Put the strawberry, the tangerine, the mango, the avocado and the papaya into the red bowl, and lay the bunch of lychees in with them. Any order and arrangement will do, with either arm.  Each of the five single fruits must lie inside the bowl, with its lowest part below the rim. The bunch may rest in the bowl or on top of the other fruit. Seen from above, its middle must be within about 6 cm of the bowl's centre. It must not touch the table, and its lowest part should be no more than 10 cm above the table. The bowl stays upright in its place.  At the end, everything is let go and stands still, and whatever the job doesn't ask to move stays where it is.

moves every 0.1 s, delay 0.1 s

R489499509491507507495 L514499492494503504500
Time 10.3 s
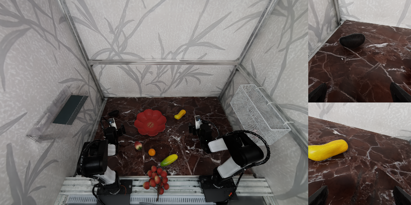C548 R578708382501538592597479508094 L422711380475541588596497528095

R478499518482515515495 L529498483488505507500
R469494528475524521493 L550494470480510512500
R470494528471533523493 L560496459473512517500
R477509519466540521493 L562503451467514520495
R481526510461544517493 L560507448463514523495
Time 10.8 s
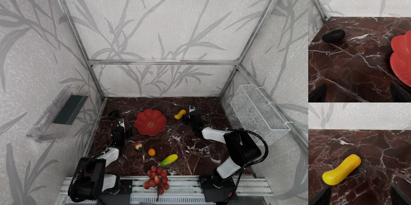C548 R562699399505557582599504490082 L446705371487553584599510509093

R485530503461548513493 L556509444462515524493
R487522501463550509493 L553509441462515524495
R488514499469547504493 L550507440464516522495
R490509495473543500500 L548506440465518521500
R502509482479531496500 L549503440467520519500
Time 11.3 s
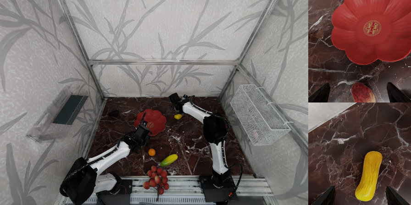C548 R548703414521583552583513446072 L475705355495577563592528474085

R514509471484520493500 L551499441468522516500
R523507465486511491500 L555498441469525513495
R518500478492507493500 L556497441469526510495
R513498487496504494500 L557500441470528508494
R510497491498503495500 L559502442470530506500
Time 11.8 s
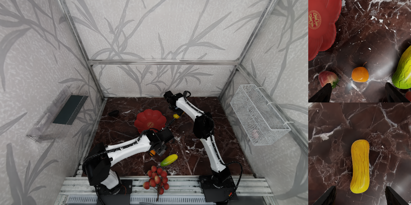C548 R548706410531589533570502429071 L506703333501595532570522433079

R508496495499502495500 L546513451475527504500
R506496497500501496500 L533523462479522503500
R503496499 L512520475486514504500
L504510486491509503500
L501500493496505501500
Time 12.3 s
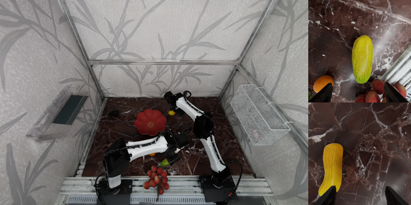C548 R550705408536588531569498427071 L520710321503599510551507415078

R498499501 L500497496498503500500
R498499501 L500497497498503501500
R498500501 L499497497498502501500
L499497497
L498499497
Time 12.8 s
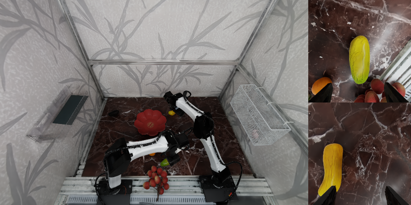C548 R550705408536588532569498427071 L521709320505600509550505413078

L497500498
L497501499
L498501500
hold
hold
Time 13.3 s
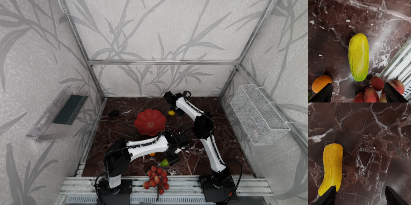C548 R550705408536588532569498427071 L520709319503600508549505413078

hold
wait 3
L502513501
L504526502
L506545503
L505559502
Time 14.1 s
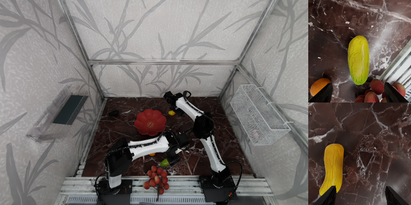C548 R550705408536588532569498427071 L521712320503600508549505413077

L505553502500499500495
L507540504501499498495
L508520504502499496493
L505510503502499496493
L501506501501499498493
